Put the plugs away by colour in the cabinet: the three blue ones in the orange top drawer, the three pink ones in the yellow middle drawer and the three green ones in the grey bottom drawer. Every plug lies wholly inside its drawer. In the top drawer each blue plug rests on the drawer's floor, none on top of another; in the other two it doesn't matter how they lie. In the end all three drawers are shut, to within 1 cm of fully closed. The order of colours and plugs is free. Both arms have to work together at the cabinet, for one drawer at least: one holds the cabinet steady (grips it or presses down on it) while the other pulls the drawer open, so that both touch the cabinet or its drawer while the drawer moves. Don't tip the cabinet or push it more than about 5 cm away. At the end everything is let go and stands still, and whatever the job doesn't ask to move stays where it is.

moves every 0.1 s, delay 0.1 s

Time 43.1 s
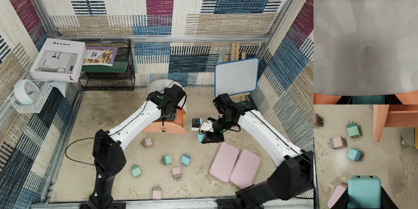C550 R553681349454589501508504600041 L509674377500587549599506490041

L497499500
L497499499
L497498499
L497498498
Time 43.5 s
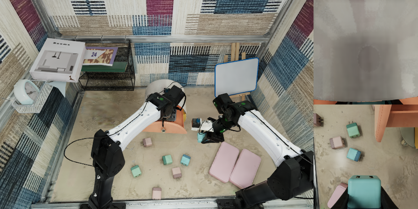C550 R553681349454589501508504600041 L509674378501586551599505490041

L497498498
L497498498
L497498498
L498498497
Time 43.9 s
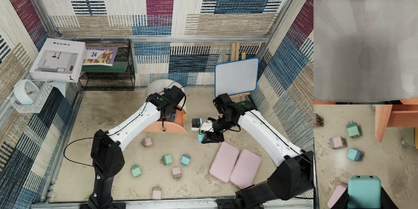C550 R553681349454589501508504600041 L509674378501586551599505490041

L498498497
L499498497
L499498498
L499498498
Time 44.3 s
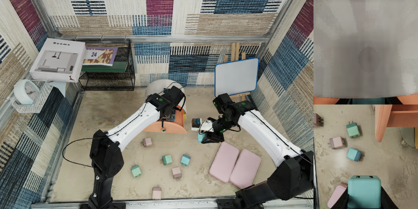C550 R553681349454589501508504600041 L508674378501586551599505490041

L499498498
L500498499
hold
hold
hold
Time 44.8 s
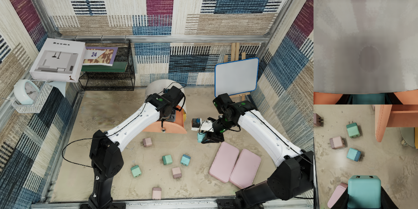C550 R553681349454589501508504600041 L508674377501586551599505489041

hold
hold
hold
hold
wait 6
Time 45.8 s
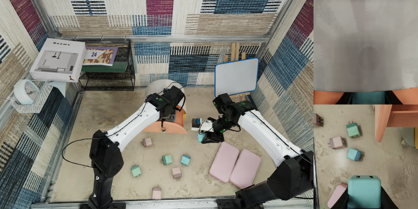C550 R553681349454589501508504600041 L508674377501586551599505489041

hold
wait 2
L500500501500499500514
L500500501500499500513
L500501501500499500510
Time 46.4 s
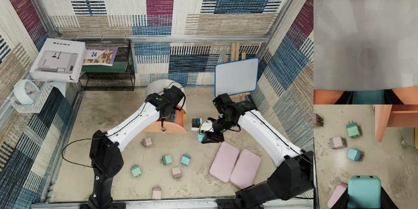C550 R553681349454589501508504600041 L509673377502586551599504489048

L499504500
L499504499
L499504499
L499504499
L498504499
L497498497498499502500
L496493494497499502500
L496486492497500503500
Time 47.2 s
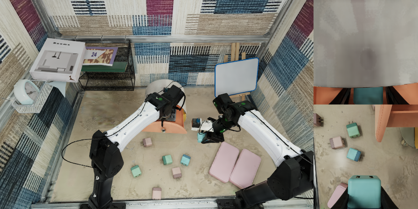C550 R553681349454589501508504600041 L508672377502586551599504489053

L497485492497500503500
L499487491496500504500
L501491490496500504500
L502491484496500505500
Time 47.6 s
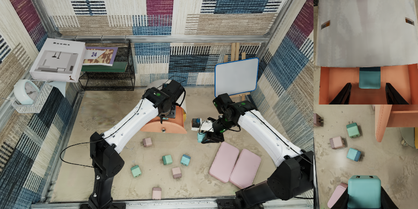C550 R553681349454589501508504600041 L508664376502586551599504490053

L501488479496501505500
L501482472498502505510
L501479468499502504510
L499483470499502505506
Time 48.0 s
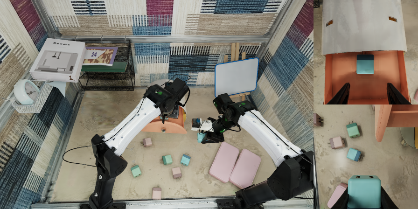C550 R553681349454589501508504600041 L510657369502586550599506487062

R499496502498502501490 L499478470501502502500
R498492503497504503490 L499472470504502499500
R498492502496505503490 L498475476504501498500
R499487503494507506490 L498480473503501499500
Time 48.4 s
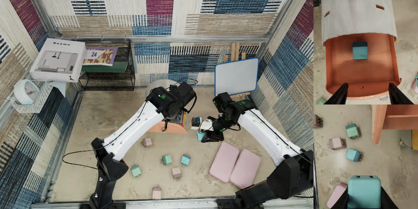C550 R552680350454589501509503600041 L512653361502586551598507483063

R498482505492509508490 L497488471502501500500
R496475511491511508490 L502494469502501500500
R495473514491513507490 L508498468503502498500
R486473515490513506490 L510505470504502496500
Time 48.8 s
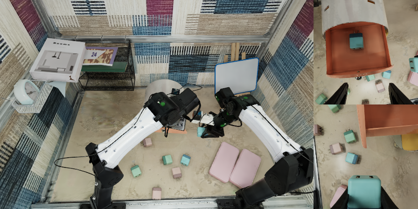C550 R551674354450587502516506599041 L514649351505585552598507480063

R479476514489513504490 L512511472505502495500
R474477516489513503490 L516518476505502493500
R471479516490513502490 L520521479505503492500
R478485511491512502490 L519517487505502492500
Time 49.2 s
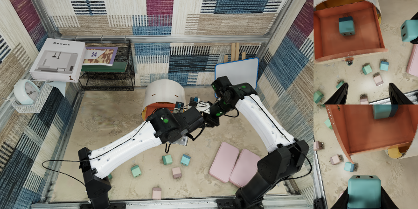C550 R544665362447585504527512596041 L517657339508585553596506475063

R482490510492512501490 L520519490505502493500
R483493509493512500490 L521521490505502492500
R481494512495512499490 L520525487504503493500
R479497513497511500490 L520528487503504494500
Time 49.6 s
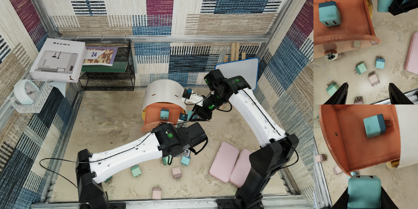C550 R537661366447584506535516592041 L522667334512584554595505471063

R479501514499511501490 L521529490503504494500
R478503517501511503490 L521531491503503494500
R482502517502509503490 L517521494503502494500
R482503515501510502490 L518522495502503495500
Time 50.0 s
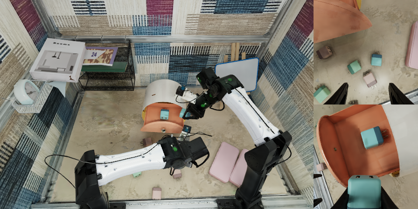C550 R531660367447584508541517590041 L525677330515583553594505467063

R481507511498510501490 L518527497501504497500
R478508508497511500490 L518537495499505499500
R482506508498509500490 L516534495499505501500
R488503507497509499490 L517539497499506501500
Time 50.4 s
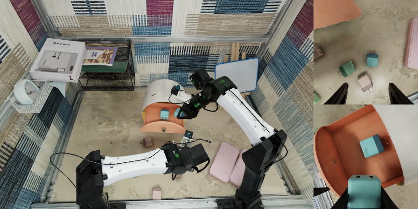C550 R524663368448585510547520586041 L529686329518583553594503465063

R492499507496509497490 L518542499499507500500
R493498505495508497490 L516541500499507499500
R495499501493507495490 L513541503498506501500
R498502498491507494490 L511535505499504501500
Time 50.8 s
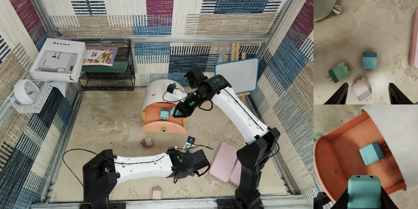C550 R521661370449585511552521583041 L532696329519583552592504461063

R501503498493506494490 L508526506499503501500
R502505497493506494490 L504525507
R503506497494506494490 L503523508
R501505500495505495490 L502523507498502502500
